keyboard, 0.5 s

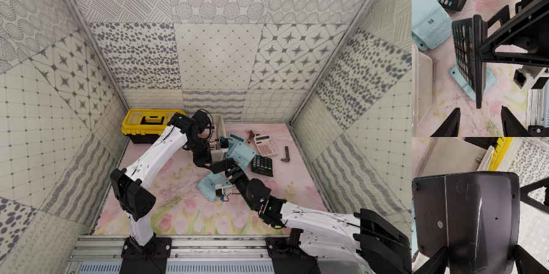R 110 598 323, -40 15 90, -46 -89 -5, 78. L 18 568 325, 45 89 -11, 7 -15 -99, 49. Camera 799, 0 77 63, 100 0 0

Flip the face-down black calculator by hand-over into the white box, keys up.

R> x21 L> d12 f5 w4 l2
